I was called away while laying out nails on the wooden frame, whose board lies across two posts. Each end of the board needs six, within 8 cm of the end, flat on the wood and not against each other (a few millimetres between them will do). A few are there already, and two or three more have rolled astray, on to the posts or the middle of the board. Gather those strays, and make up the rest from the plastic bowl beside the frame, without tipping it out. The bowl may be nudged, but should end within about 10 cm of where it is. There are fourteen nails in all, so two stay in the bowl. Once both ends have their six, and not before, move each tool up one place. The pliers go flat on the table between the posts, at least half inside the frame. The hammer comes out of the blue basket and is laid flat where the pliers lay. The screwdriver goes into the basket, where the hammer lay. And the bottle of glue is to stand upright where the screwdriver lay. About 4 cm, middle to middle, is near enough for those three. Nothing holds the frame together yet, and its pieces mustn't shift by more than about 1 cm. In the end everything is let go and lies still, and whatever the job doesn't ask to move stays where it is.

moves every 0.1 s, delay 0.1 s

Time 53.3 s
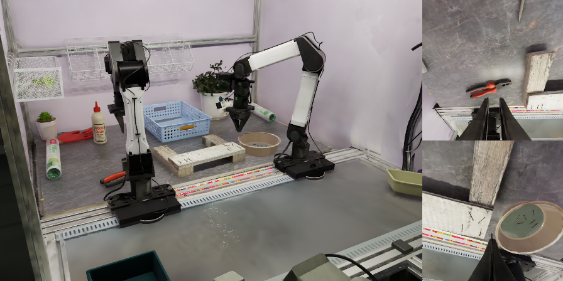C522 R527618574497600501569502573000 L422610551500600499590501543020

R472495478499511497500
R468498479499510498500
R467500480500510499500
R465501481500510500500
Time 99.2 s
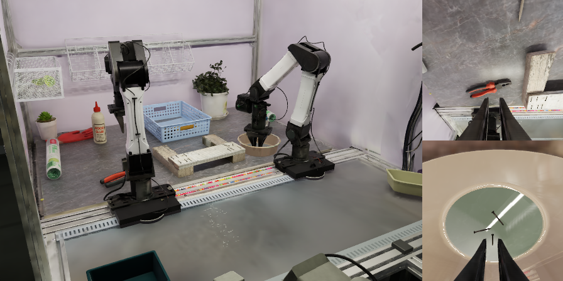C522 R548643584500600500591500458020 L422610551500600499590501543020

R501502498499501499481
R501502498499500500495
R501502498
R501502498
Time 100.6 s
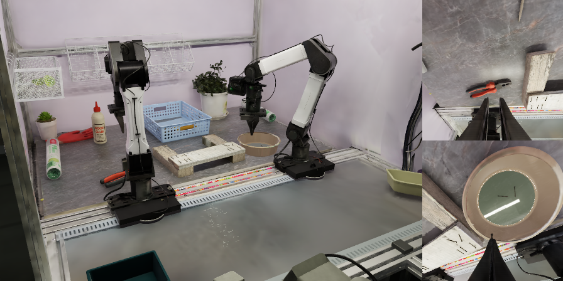C522 R540623577499600500600501498000 L422610551500600499590501543020

R477498477500472499500
R475500478501472501500
R472499480501472503500
R476497488501480504500
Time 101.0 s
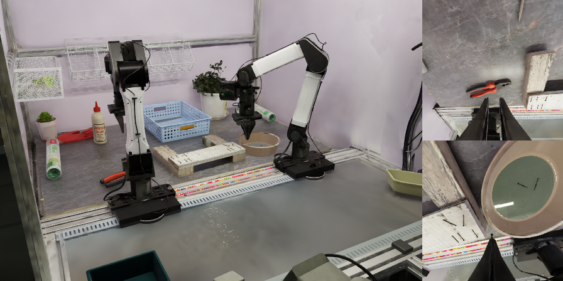C522 R534625567504600498596496529000 L422610551500600499590501543020

R476498490501481504500
R478499490501482504500
R478500489501482504500
R481498491501485505500
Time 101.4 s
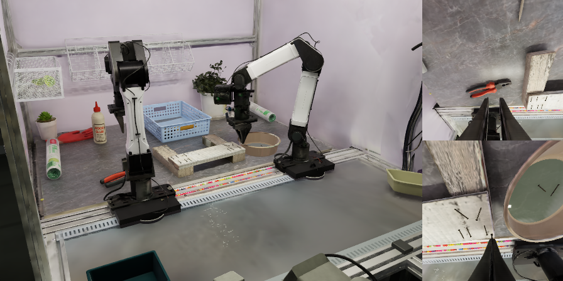C522 R530627564505600498591496542000 L422610551500600499590501543020

R484499496501490505500
R486501498501494505500
R488503498501495504500
R490505497501496503500
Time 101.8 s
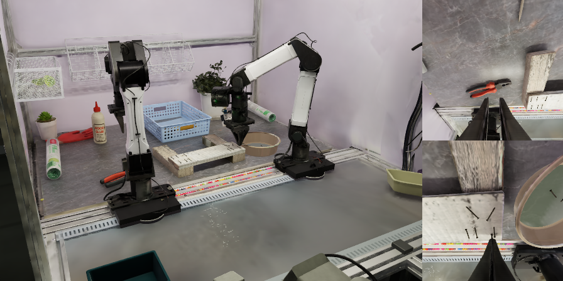C522 R527628562502600499587498549000 L422610551500600499590501543020

R493506497501496502500
R494507497501496501500
R495506497501497501500
R495503498501497502500
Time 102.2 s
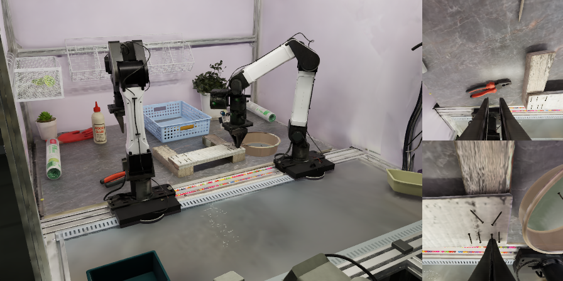C522 R526631562502600499586499550000 L422610551500600499590501543020

R497500499501497502500
R497499499
R497498499
R497498499
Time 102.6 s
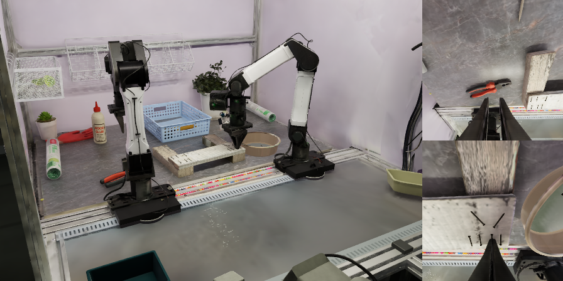C522 R526632562502600499586499551000 L422610551500600499590501543020

R497498499
R499498500
hold
hold
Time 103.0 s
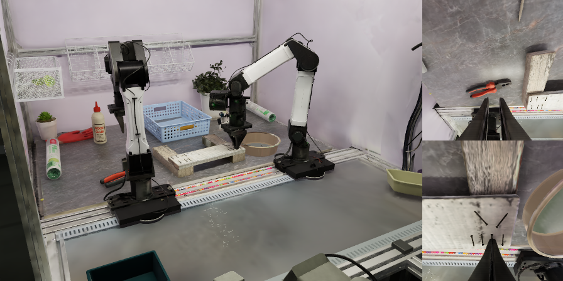C522 R525632561501600499585499552000 L422610551500600499590501543020

hold
hold
R500499500500500500514
R500499500500500500510
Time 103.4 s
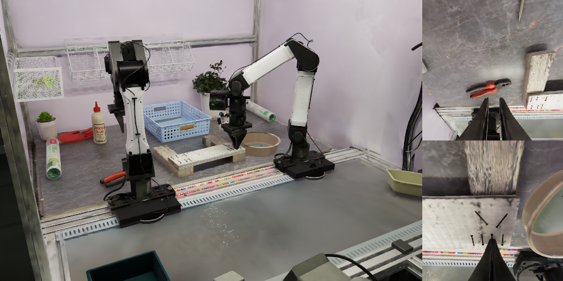C522 R525631561501600500585500552002 L422610551500600499590501543020

R500500500500500500506
hold
hold
hold
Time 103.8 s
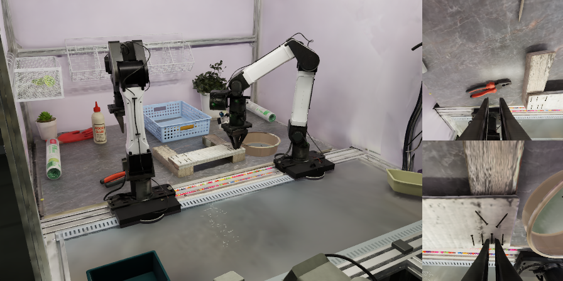C522 R525631561501600500585500552010 L422610551500600499590501543020

hold
R503486505 L500503496501506499540
R507472510 L500506492503512499540
R507466512500499500500 L501508490503514499536
R511470521 L501507487505518499517
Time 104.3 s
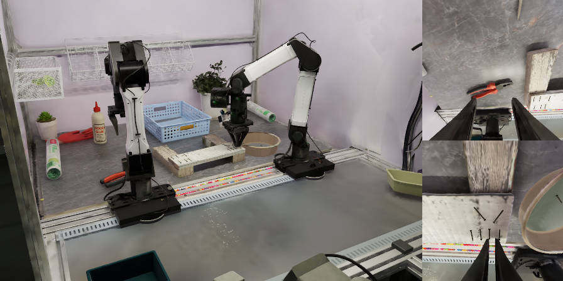C522 R526627562500600500585500553010 L422612550500600499593500538063

R519480527499498498500 L502507488507521499509
R525486532499497497535 L502510487508524499500
R524485533499496498535 L502510487508526498500
R521484532499494499518 L502511488509527498500
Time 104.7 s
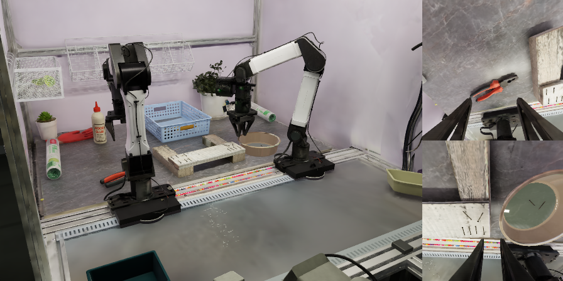C522 R532621573500600500586500552044 L423615543502600503599498517076

R519483533499493500500 L502511489509528498500
R519483533500493500500 L503511489509529498500
R519484532500493500500 L503510490509529498500
R520484532500493500500 L503510490509529498500
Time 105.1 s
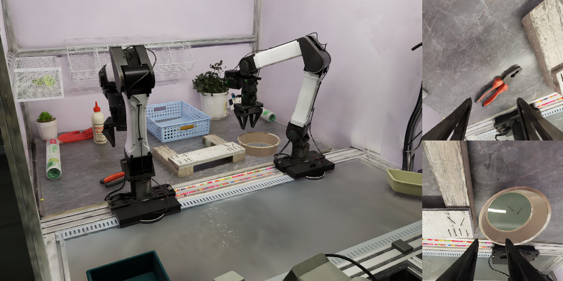C522 R538617583501600500585500553045 L423619538505600507600496495076

R520483533499493500500 L504511489509529498500
R513488522499494500500 L505511489510529498500
R505493511499494500500 L506511489510529498500
R500499501498495499500 L506511489510529498500
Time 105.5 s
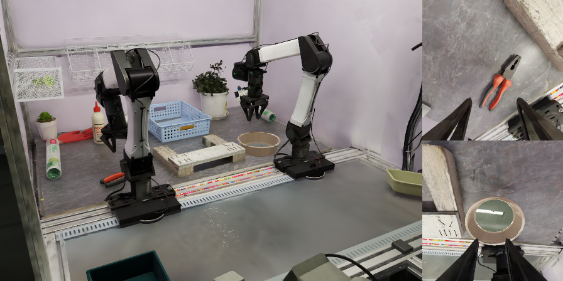C522 R544613593500600501583500555045 L424623533509599512595495470076

R499500500498497500500 L506511489510529498500
R498500501 L506511489510529497500
R498500501 L506510491509528497500
R497500500 L506507495508523498500
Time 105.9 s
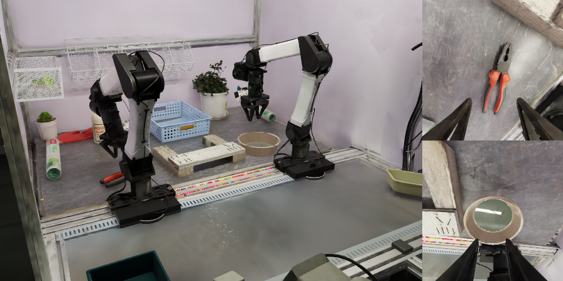C522 R544613593500600500581499558045 L424627528514598515585496448076

R497499500 L506507498507517498500
R498499500 L506508499506512498500
L506508499505508498500
L505508499504507498500
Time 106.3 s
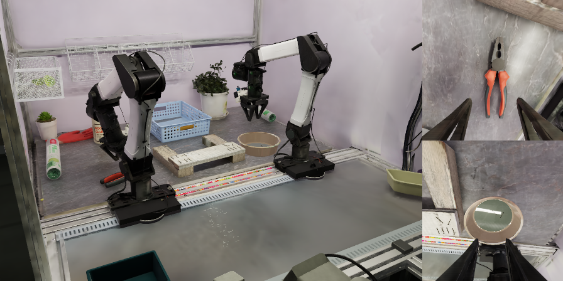C522 R544613593501600500581499559045 L424630527516597517576499435076

L505508500504506497500
L505508499504505497500
L505507500503504497500
L506505500502502497500
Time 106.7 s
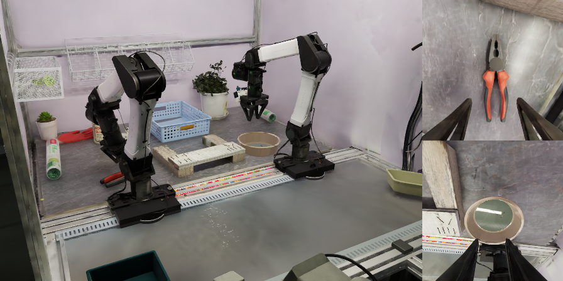C522 R544613593500600500581500559045 L424632526516597518572500431076

L505503501502501496500
L506503500502501496500
L506502500501501496500
L507502500501501496500
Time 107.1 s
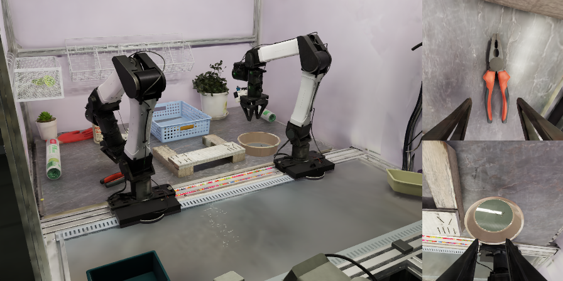C522 R544613593500600500581500559045 L424632526516597518571501430076

L506502500501500496500
L504501499
L502501499
hold
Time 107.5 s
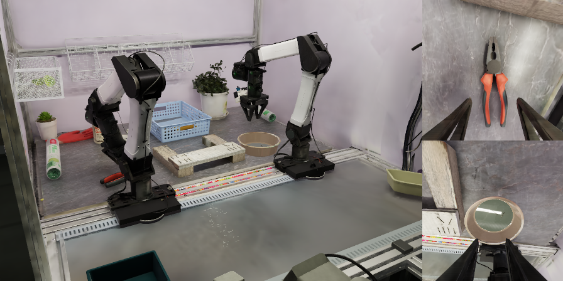C522 R544613593500600500581500559045 L425633526519596519571500430076

hold
hold
hold
L502507501
L504515503
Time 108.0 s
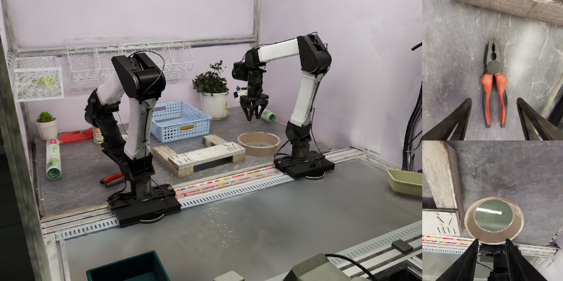C522 R544613593500600500581500559045 L425633526520596520571500430076

L505520504
L502520507
L498517508502499503500
L496516508502498503500
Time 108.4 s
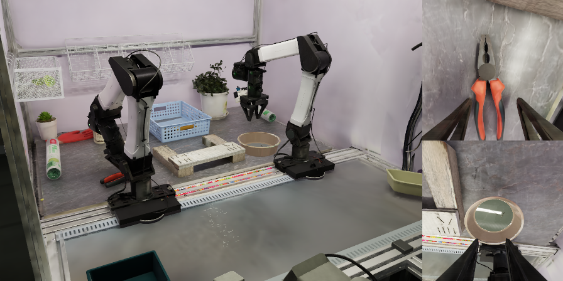C522 R544613593500600500581500559045 L428639526522596517571497429076

L495513507502498503500
L495510507502498503500
L495505506502499503460
L496505505501499502460
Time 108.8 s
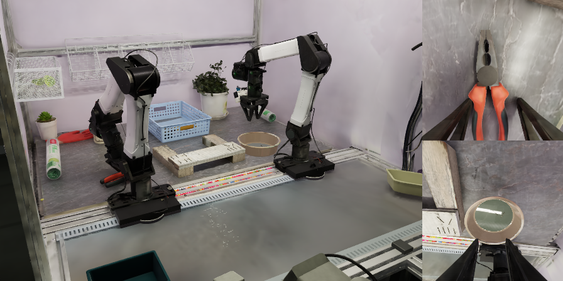C522 R544613593500600500581500559045 L427643527520596520571500430057

L499504502499499501460
L500504500499499501460
L500504500499499501460
L500504500499499501460
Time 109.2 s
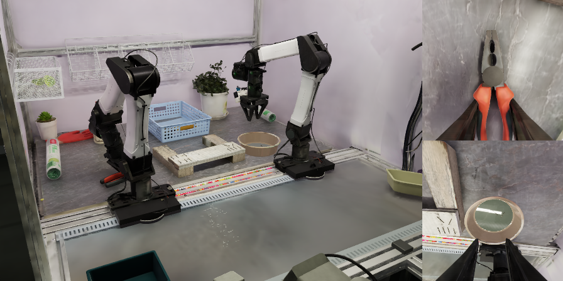C522 R544613593500600500581500559045 L427643527520596520571500430050

L500487500
L501471500
L500456501
L497444504
L497450504
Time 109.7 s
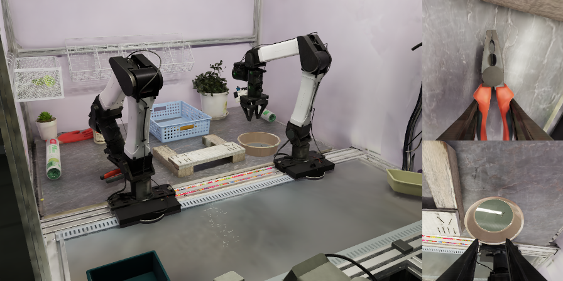C522 R544613593500600500581500559045 L426634528519596520571500430050

L501461499
L504477496
L503485497
L500488501
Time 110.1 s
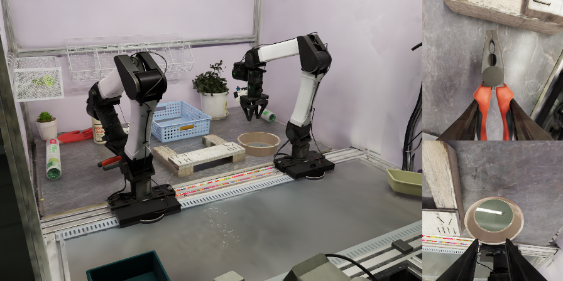C522 R544613593500600500581500559045 L427627527521596518571497430050

L497488504
L496489506502499503490
L495489507503499503490
L495490506502499503490
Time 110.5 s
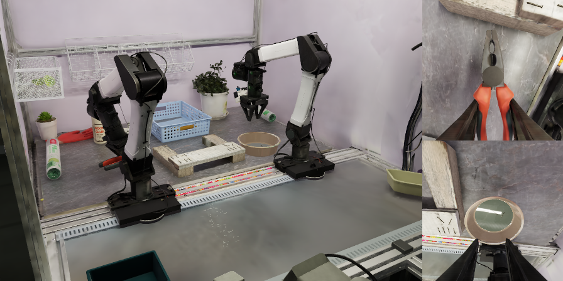C522 R544613593500600500581500559045 L427626527521596518571497430050

L497494503
L499498501
hold
hold
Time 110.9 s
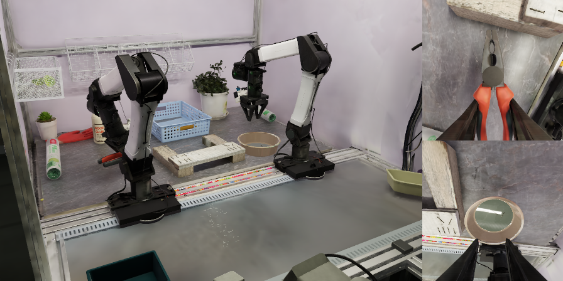C522 R544613593500600500581500559045 L427624528519596519572499431050

hold
hold
L509500511501507500490
L518500521501512500490
L525499531501516500490
